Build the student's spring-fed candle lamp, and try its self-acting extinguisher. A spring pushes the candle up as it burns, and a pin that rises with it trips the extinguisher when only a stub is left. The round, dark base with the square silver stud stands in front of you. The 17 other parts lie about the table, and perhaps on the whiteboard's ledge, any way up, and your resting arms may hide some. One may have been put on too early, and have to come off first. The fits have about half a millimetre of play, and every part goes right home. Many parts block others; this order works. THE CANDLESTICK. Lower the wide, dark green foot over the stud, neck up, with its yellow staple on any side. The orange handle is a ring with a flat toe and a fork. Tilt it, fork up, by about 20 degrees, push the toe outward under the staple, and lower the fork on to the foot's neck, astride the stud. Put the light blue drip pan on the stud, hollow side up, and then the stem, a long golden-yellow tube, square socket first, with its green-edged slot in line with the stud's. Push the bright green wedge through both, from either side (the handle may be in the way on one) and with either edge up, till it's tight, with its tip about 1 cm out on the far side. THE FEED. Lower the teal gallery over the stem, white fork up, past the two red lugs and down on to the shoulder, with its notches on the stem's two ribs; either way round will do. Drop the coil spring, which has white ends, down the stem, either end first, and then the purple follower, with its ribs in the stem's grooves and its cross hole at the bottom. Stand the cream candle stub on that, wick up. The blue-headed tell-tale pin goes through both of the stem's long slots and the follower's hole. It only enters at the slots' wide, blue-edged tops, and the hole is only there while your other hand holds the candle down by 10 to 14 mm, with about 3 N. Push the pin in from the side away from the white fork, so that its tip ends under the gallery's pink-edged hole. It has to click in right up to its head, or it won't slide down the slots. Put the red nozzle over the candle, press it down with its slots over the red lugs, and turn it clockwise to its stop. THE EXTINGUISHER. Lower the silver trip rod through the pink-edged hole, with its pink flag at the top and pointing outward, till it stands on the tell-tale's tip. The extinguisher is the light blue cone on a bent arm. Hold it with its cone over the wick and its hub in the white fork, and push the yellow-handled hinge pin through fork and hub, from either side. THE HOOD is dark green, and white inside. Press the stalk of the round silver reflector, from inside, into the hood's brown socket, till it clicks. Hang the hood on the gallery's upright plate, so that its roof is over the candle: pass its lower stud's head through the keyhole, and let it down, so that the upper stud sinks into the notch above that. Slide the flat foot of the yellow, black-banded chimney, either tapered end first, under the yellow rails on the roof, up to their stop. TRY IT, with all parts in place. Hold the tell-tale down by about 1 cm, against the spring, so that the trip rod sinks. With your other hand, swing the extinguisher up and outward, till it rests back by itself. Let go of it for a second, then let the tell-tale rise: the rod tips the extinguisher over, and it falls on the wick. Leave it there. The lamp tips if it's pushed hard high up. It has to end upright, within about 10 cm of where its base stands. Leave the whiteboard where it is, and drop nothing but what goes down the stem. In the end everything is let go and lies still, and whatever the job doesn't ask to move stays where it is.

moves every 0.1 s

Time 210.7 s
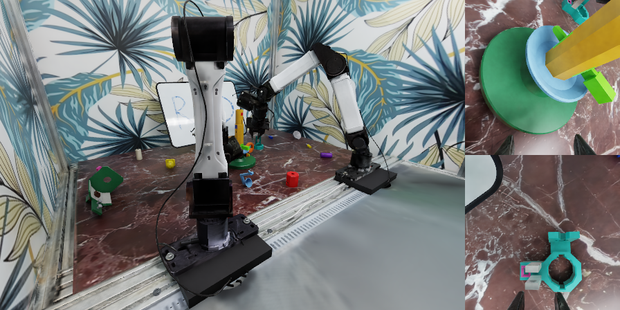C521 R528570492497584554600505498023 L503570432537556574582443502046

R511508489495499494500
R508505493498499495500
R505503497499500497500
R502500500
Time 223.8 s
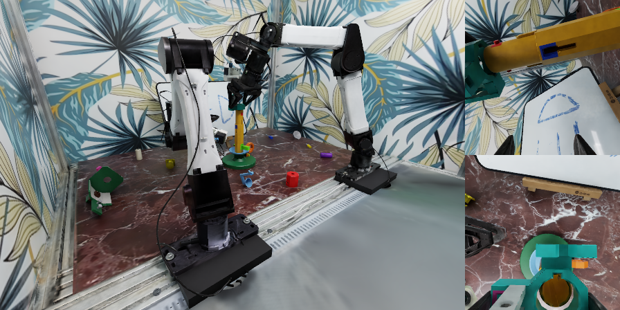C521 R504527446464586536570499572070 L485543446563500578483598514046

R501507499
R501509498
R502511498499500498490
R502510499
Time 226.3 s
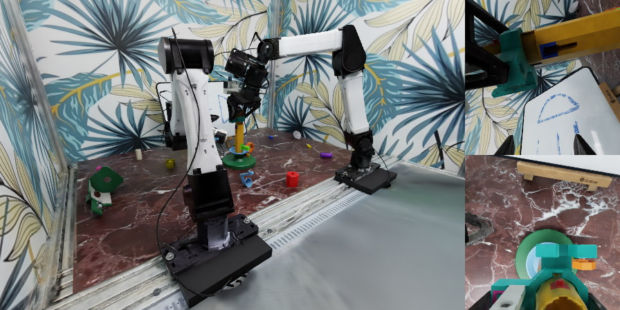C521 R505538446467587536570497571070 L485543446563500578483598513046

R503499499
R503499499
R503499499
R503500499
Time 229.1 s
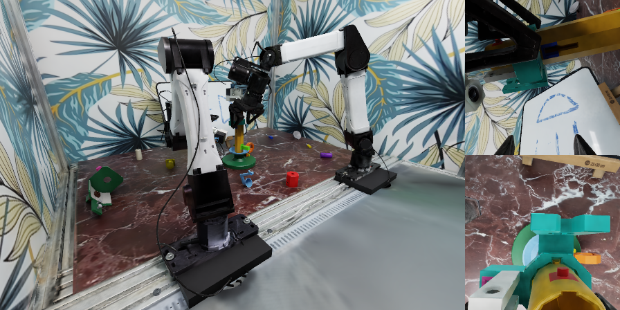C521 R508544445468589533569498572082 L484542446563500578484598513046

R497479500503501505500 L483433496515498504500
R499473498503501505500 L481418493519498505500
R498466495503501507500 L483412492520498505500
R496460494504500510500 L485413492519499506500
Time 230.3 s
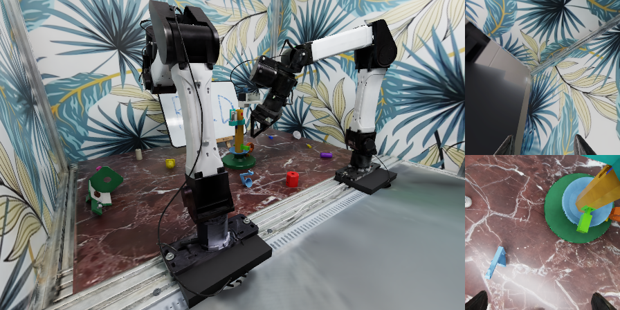C521 R520546419461590520543498590082 L473479449563473573469577555046

R433499467501486512500 L498471493505498501500
R421504466501486512500 L498478494504498501500
R417506464501487513500 L498482494503498500500
R420507463501487513500 L498483494503498500500
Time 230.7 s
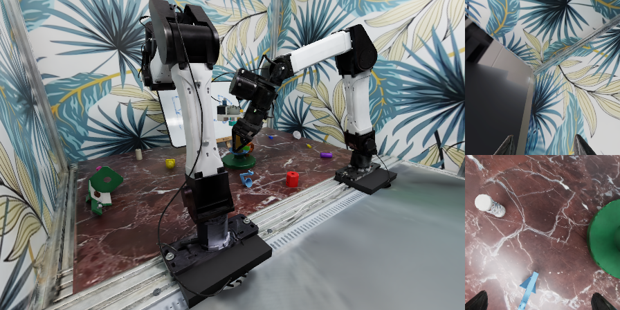C521 R503555409459590514530498595082 L473477449564473572469577556046

R429506467501489513500 L498483494503498500500
R438506470501490512500 L498483494503498500500
R452501478501493511500 L499484494503498500500
R461495484501495510500 L500487495503498500500
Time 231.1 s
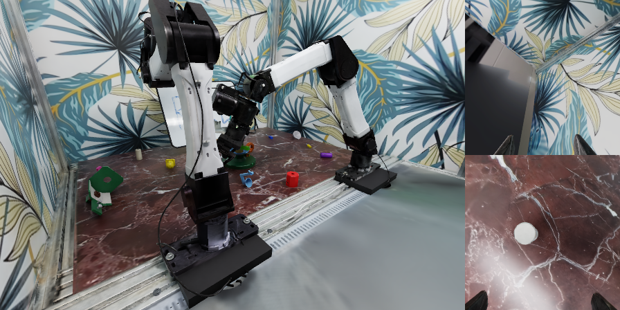C521 R490564400458590510520499598082 L473474447563472572468575557046

R470488491501498511500 L499493498
R474483494501499511500 L498498501
R478481496501500511500 L497501502
R478482497501500510500 L498502502
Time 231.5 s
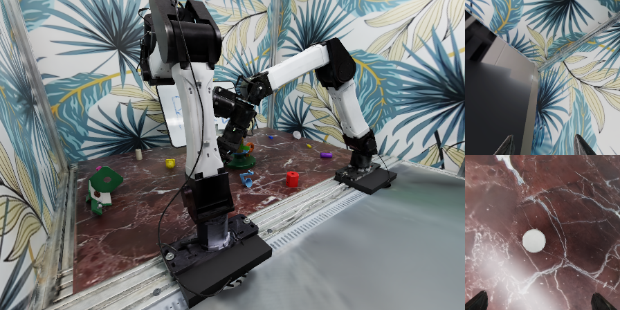C521 R488565399457590509518499598082 L473472447562471572468575558046

R478482497501500510500 L498502502
R479482498501500510500 L499502502
R482485498501500509500 L499502501
R488490500502501506500 L499503501
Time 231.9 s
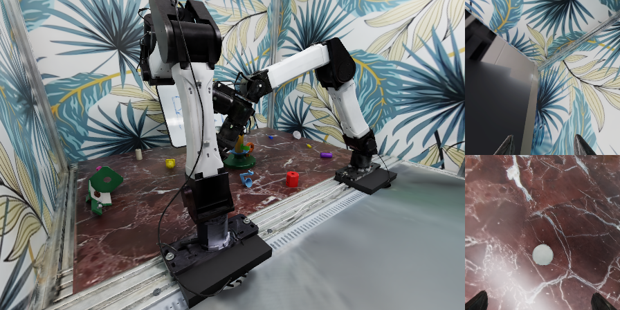C521 R484562398452587508518501598082 L472472447562470573468575558046

R493494502502501503500 L500503501
R497497502 L500502501
R500501503 L500502501
R502502502 L500502501
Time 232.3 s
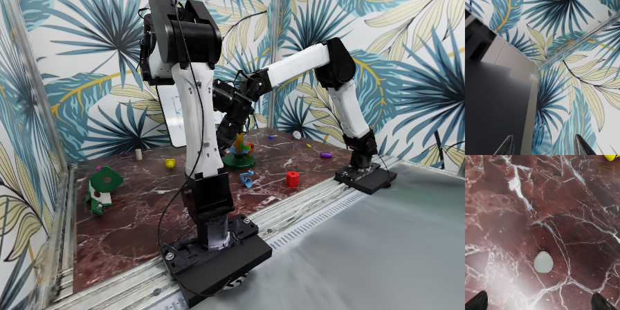C521 R482560398449586510518500598082 L472472447562470573468575558046

R502503501 L500502501
R502503501 L500502501
R502502501 L500502501
R502502501 L500502501
R502502501 L500502501
R502502501 L500502501
R502502500 L500502501
R502501500 L500502501
R502501501 L500502501
R501502501 L500502501
R501502500
R501501500
hold
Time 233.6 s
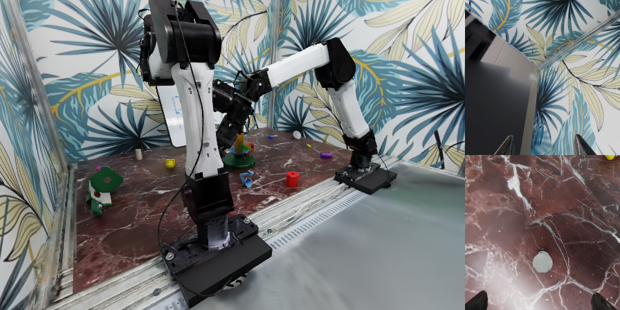C521 R483560398450586510518499598082 L472473447562471573467575558046

hold
hold
hold
hold
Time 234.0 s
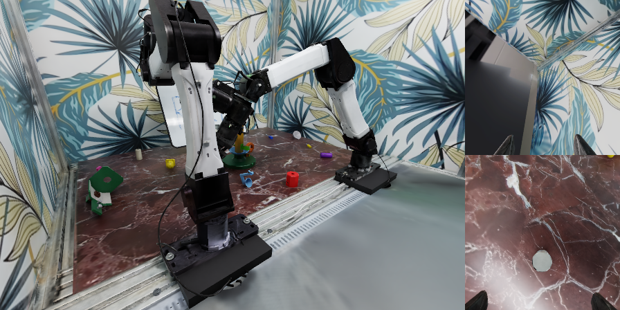C521 R483561398450586510518499598082 L472473447562471573467575558046

hold
hold
R498501501499500501460
R496504502499500501460
R493508503499500501479
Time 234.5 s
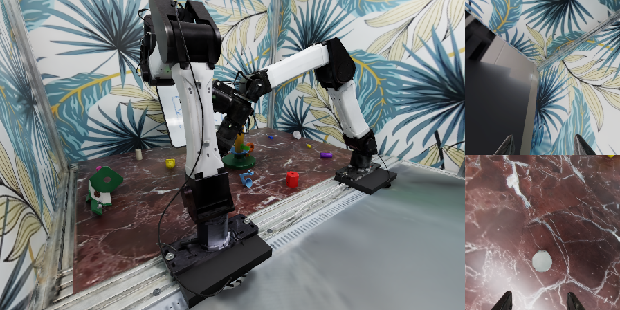C521 R483561398450586510518499598043 L472473447562471573467575558046

R490512503
R488514502
R487512501
R486508500498500503500
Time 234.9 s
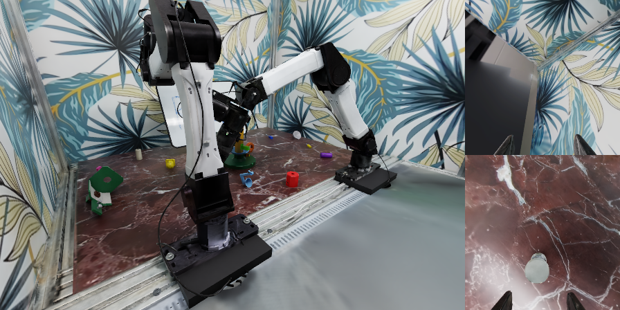C521 R482568400453587511519498598043 L472473447562471573467575558046

R485504498498499504500
R486499498498499505500
R486498499498499505500
R487499499498499504500
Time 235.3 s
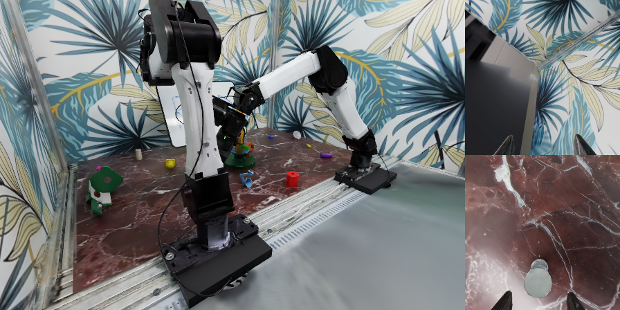C521 R480570400452587510519499598043 L472473447562471573467575558046

R487501499498499503500
R489501499499499503500
R490500499499499503500
R491498499499499503500
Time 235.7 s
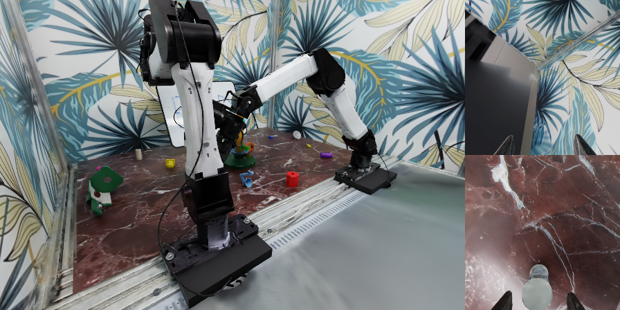C521 R479572400452587510519499598043 L472473447562471573467575558046

R491497499499499503500
R492496499499500503500
R492495498499500504500
R492494498498500504500
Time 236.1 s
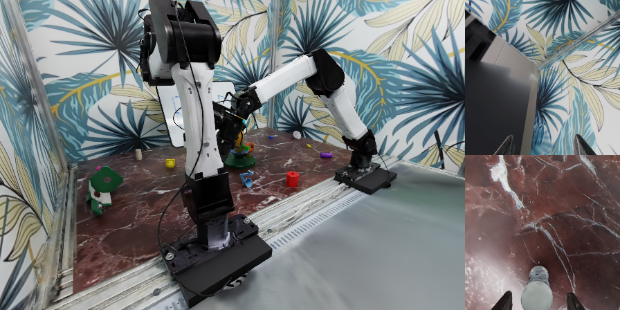C521 R478573400452587510519499598043 L472473447562471573467575558046

R493494499498500504500
R494495499
R496496499
R498497499
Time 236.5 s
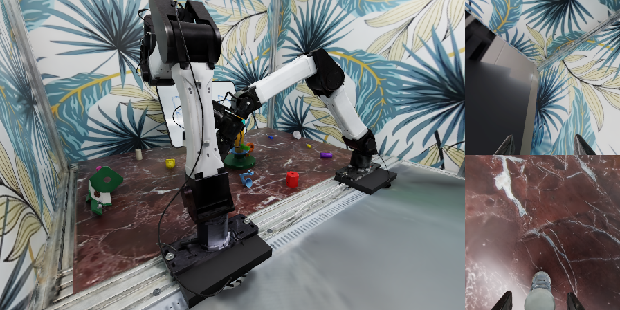C521 R477572400450586509519500598043 L472473447562471573467575558046

R499497499
R500498500
hold
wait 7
R500499500500500500460
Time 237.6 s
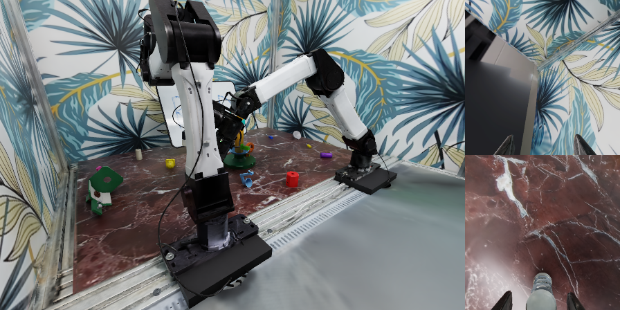C521 R477572400450586509519501598032 L472473447562471573467575558046

R500499500500500500460
R500499500500500500480
R500499500501500500480
R500499500501500500480
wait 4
R501496501
R501493501501500499490
R503484502501499498490
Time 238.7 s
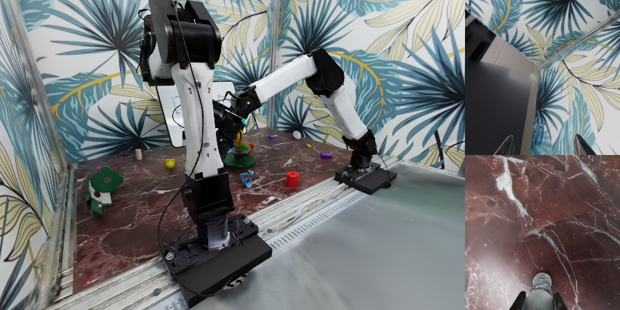C521 R477571400450586509519500598021 L472473447562471573467575558046

R505477502501498498490
R517469504500495496490
R528462505500492494490
R544453508498487492490
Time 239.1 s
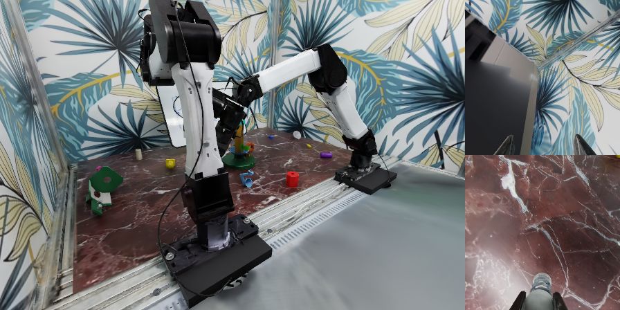C521 R480563401452588508514499599021 L472473447562471573467575558046

R556452510497484491490
R571460511496481489490 L500506502497501498500
R579468509495479488490 L500512505494502496500
R580476509495483488490 L501526511487504491500
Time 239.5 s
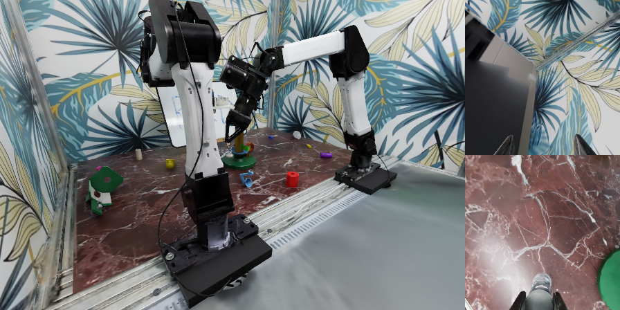C521 R499546406457590499500502600021 L472475448562471573469577556046

R578479510494487489490 L502537516481506487500
R567478519495499491490 L505554520472509481500
R557477527495510493490 L509565522466510477500
R543473540496525497490 L512572519462511475500
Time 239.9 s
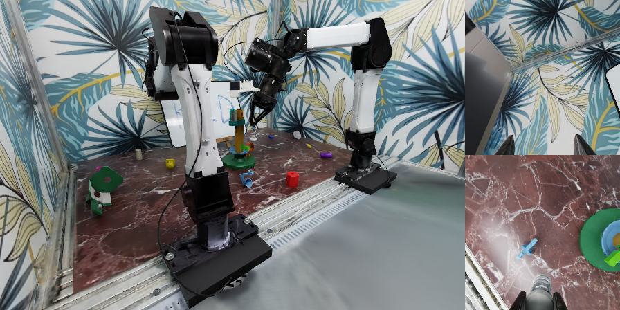C521 R517534415459591496502505600021 L473492453563480575487592536046

R534470548496536499490 L514573516461511474500
R531467555496545501490 L516572511462510475500
R528462559497550504490 L519571508463510475500
R526458556498546506490 L519561503467509479500
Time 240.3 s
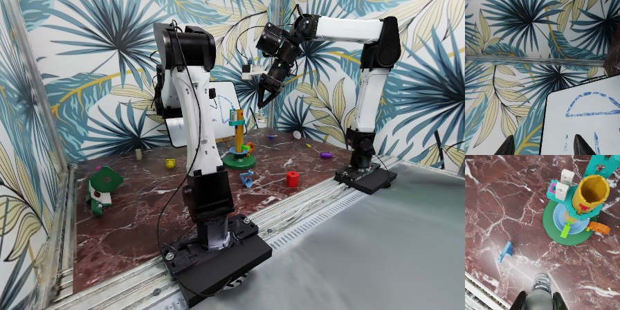C521 R524524429457590508536509593021 L478512455565491575510599504046

R525457552499541507490 L518552500472508482500
R510463541502526504490 L514536498480506487500
R495470533504513500490 L511525497486504491500
R469485522507498496490 L507513498492503495500
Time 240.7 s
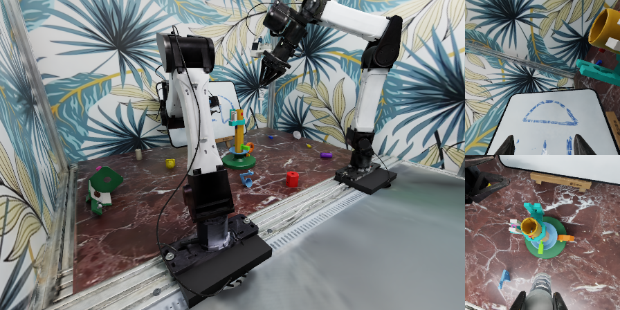C521 R525506445451584525562514577021 L483527455568498573525594479046

R449501516508488492490 L505505499495502497500
R447515510508485491490 L503501499497502498500
R453518507507485493490 L503501499498502498500
R472517504505490495490 L503500499498502499500
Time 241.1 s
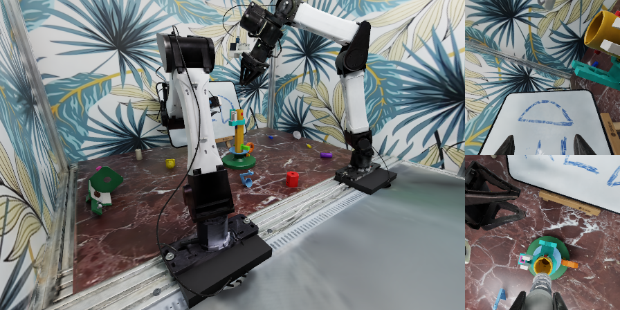C521 R508508448453584525554505584021 L483528455569499573526594476046

R483513502503493498490 L503500499
R491514501501496499490 L503500500
R493517501 L502499500
R496519500500498498490 L501498500
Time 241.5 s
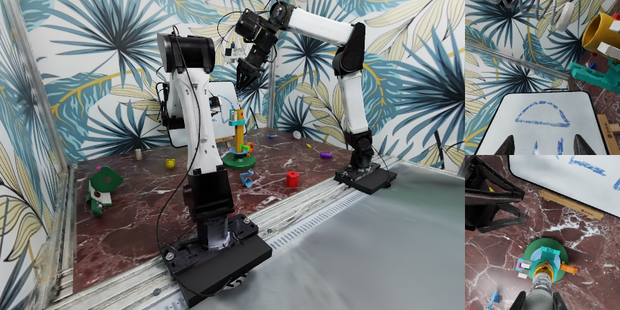C521 R506513449455586525551502586021 L484528455569500572527593475046

R498514500 L501498500
R499505499 L500497500
R501503499500499502490 L500497500
L500497500
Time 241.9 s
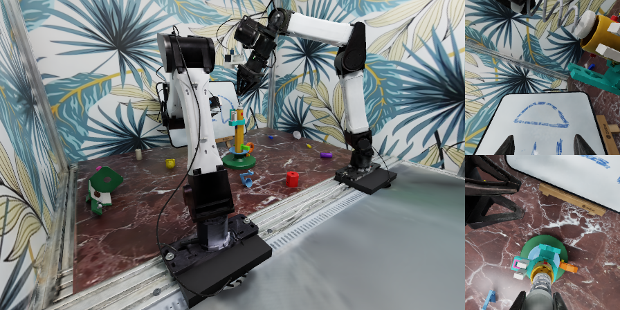C521 R507516449456586525550501586021 L484528455570500572527593474046

L500497500
L499497500
L500497500
L500497501
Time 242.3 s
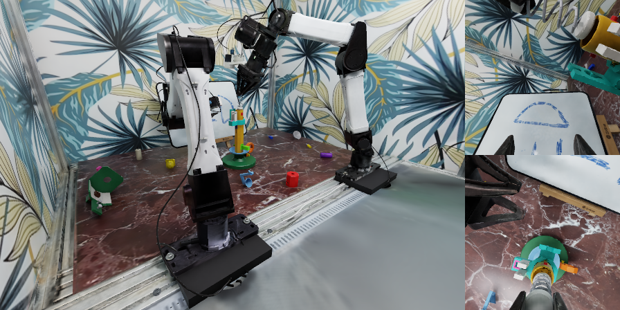C521 R507516449456586525550501587021 L484528455570500572527593474046

L500497500
L500497500
L500498500
L500498500
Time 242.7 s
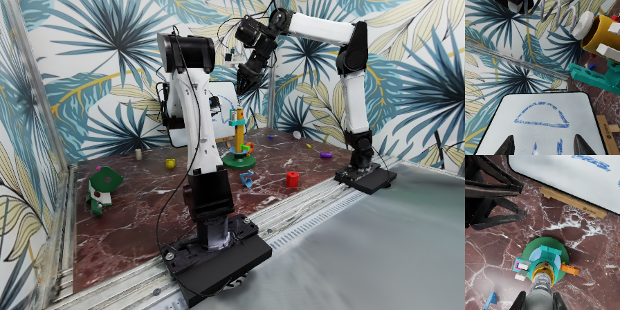C521 R506516449454586524550502587021 L484528455570500572527593474046

L500498500
L500498500
L500498500
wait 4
R500499501499501499490
R499499502
R499499502
R499501501
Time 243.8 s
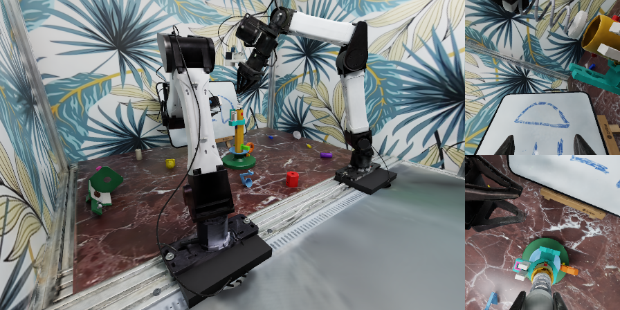C521 R506514449454585524550502587021 L484528455570500572527593474046

R499503500
R499504500
R498504500
R498506500
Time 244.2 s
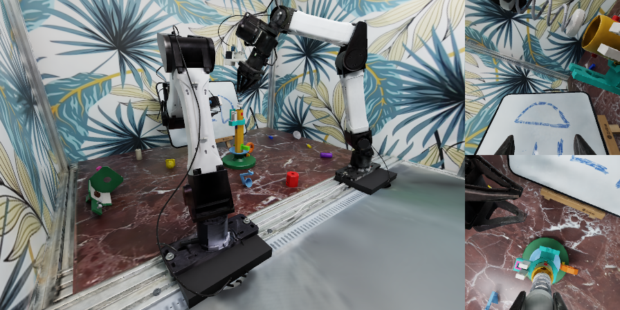C521 R506514449454585524550502587021 L484528455570500572527593474046

R499506500
R499503500
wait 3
R499501500
R499503500
R499505500
R499506500
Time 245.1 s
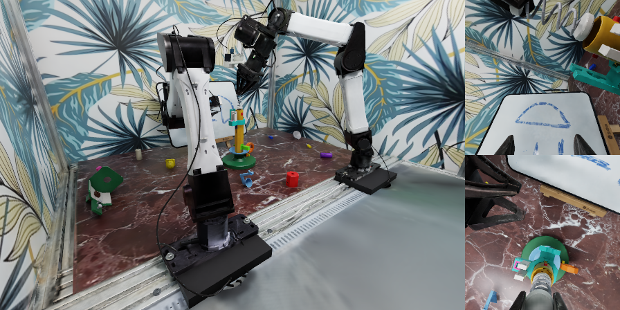C521 R506516449456586524550502587021 L484528455570500572527593475046

R498507500
R498505500
R498506500
R499507500
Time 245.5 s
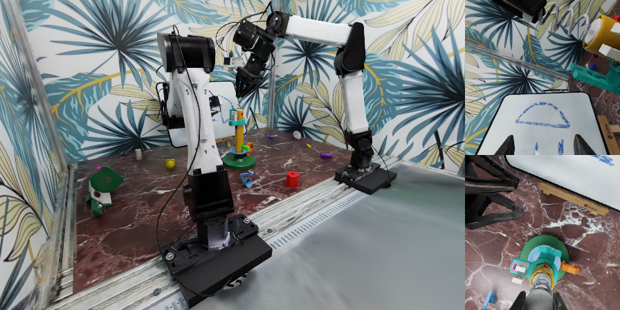C521 R506519449457587524550501587021 L484528455570500572527593475046

R499504500
R500502500
R501501500
R502500500
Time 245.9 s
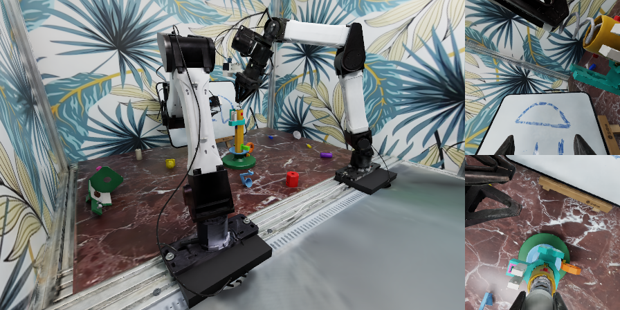C521 R506523449459588523550500587021 L484528455570500572527593475046

R502494500501500503490
R502489500501500504490
R502488500501500504490
R502488500501500504490
R502488500501500504490
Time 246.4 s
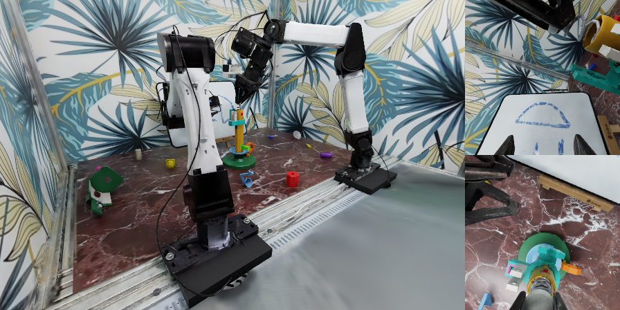C521 R506523449458588523550501587021 L484528455570500572527593475046

R502489500501500504490
R502493500
hold
R499504500
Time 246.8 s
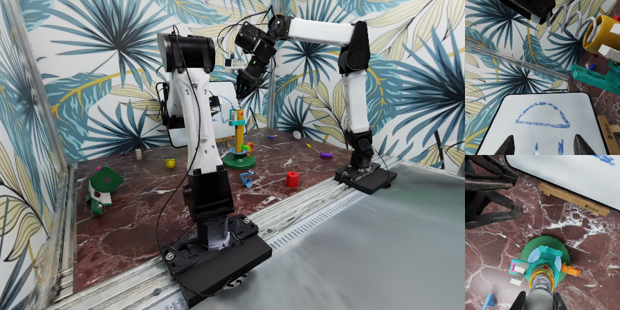C521 R506520449455586524550502587021 L484528455570500572527593475046

R499505500
R499504500
R499504500
R499504500
R499504500
R499504500
R500503501
R499503501
R499503500
R499503500
R500502500
hold
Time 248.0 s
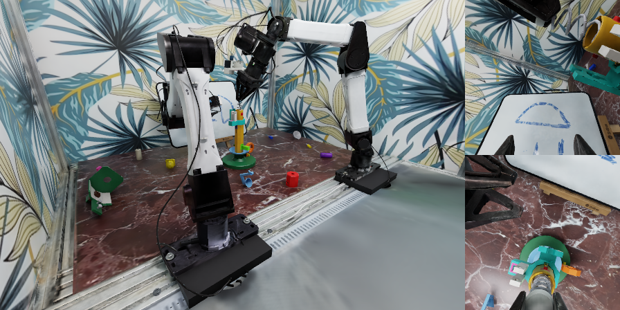C521 R506521449456586524550502587021 L484528455570500572527593475046

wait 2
R500500500500500500514
R501500500500500500512
R502498499500500500510
R504496498
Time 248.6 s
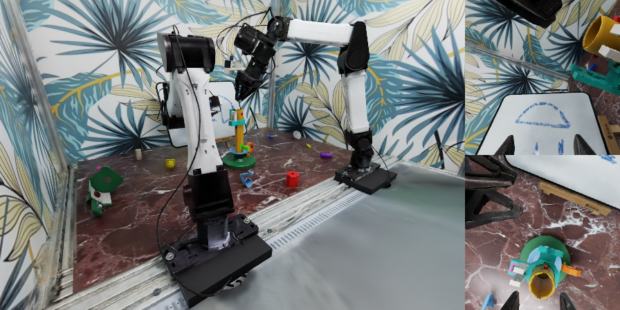C521 R506521449456586524550502587032 L484528455570500572527593475046

R507491497
R510485496
R512480496
R513474496
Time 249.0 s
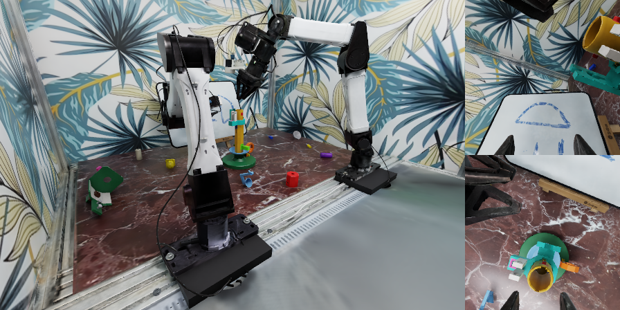C521 R508519449457587524550501587032 L484528455570500572527593475046

R511476495
R510481495
R508485496
R507488497
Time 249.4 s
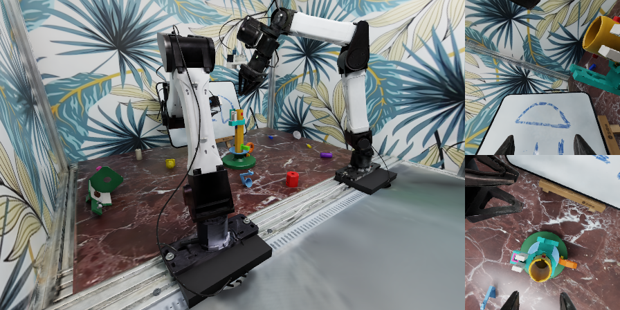C521 R509516448457587524550501587032 L484528455570500572527593475046

R505489498
R505490498
R504490498
R503490498
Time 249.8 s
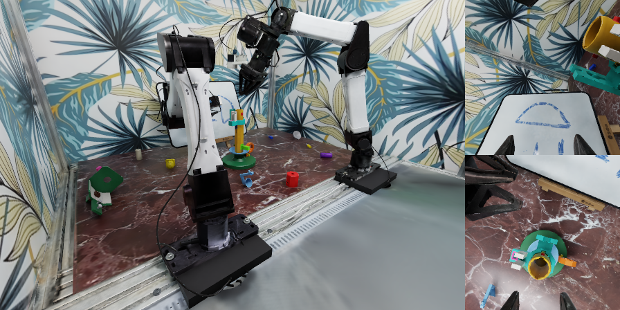C521 R509516448457587524550501587032 L484528455570500572527593475046

R503491498
R503492499
R503494499
R502495500
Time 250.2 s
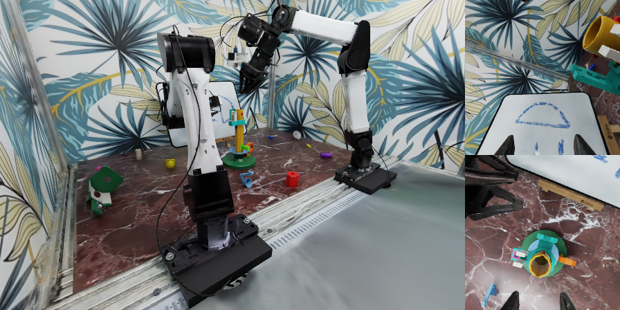C521 R510514448457587524551501586032 L484528455570500572527593475046

R501496500
R500497500
hold
hold
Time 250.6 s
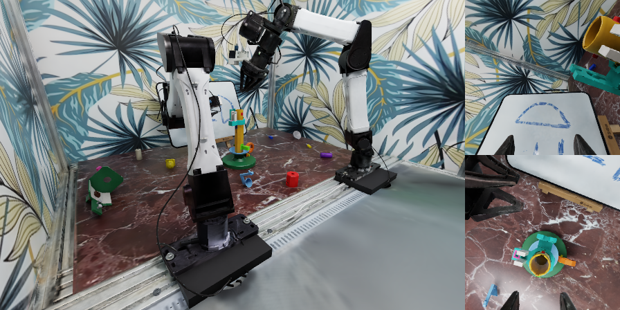C521 R510513448456586524551502586032 L484528455570500572527593475046

hold
hold
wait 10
R506503502500500499512
R511506504501499497512
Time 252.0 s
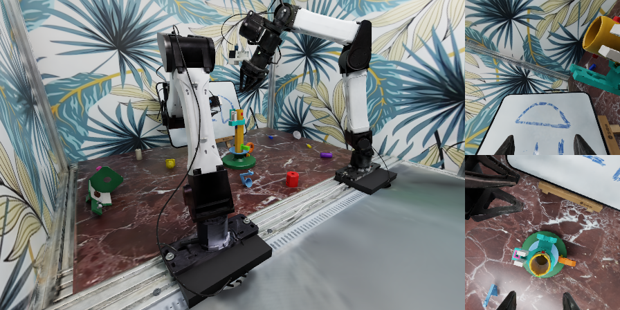C521 R511513448456586524551502586039 L484528455570500572527593475046

R525512510502498494506
R536516516504497493500
R547524524506495490500
R550528531507493488500
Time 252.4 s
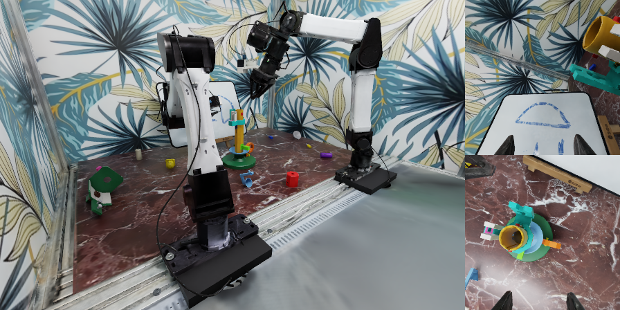C521 R523520452465590525549495587042 L484528455570500572527593475046

R548535536507491485500
R545541538507490483500
R546546536505488481500
R548547534504488480500
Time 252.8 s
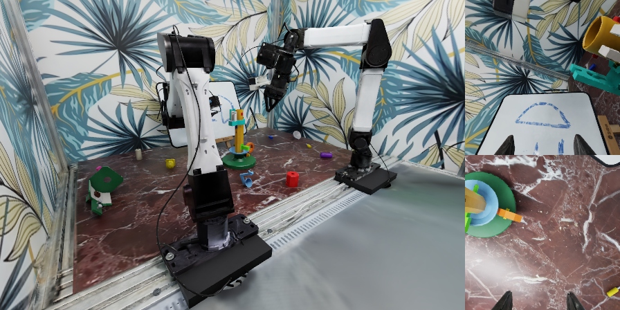C521 R538532462479594527543484589042 L484528455570500572527593475046

R552544530501487481500
R555543526500487481500
R559542519497487482500
R561543513495487482500
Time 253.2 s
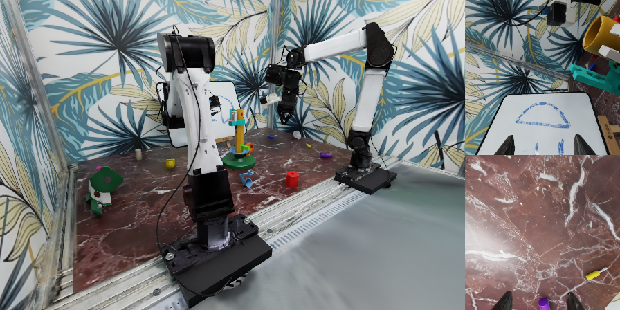C521 R556546470498597524532478592042 L484528455570500572527593475046

R563542506492486483500
R564542501491486483500
R565540493488486484500
R565540487487487485500
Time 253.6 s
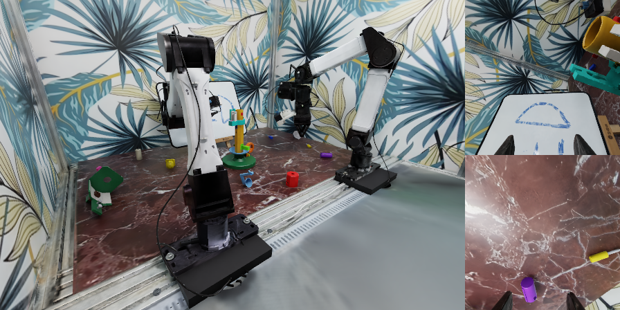C521 R577560472514598516521482596042 L484528455570500572527593475046

R558534482486489488500
R552530478486491490500
R537521481489493493500
R528516483491495495500
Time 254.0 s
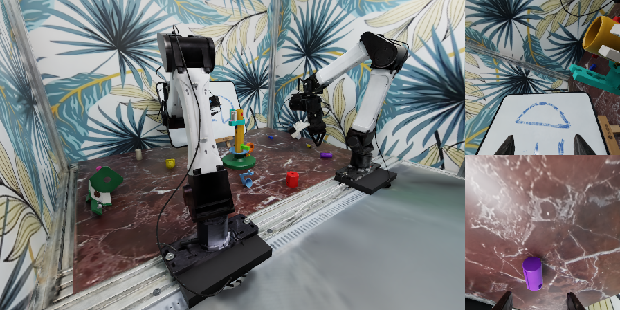C521 R594570467525597504514493599042 L484528455570500572527593475046

R516509488494496497500
R511506491495497498500
R507504492496497499500
R507503492496498499500
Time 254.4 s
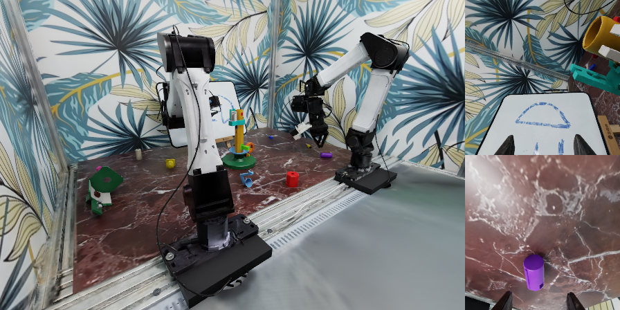C521 R596571466525597503512494599042 L484528455570500572527593475046

R507503491496499498500
R508504491496499498500
R507503492496499498500
R505502494497499499500
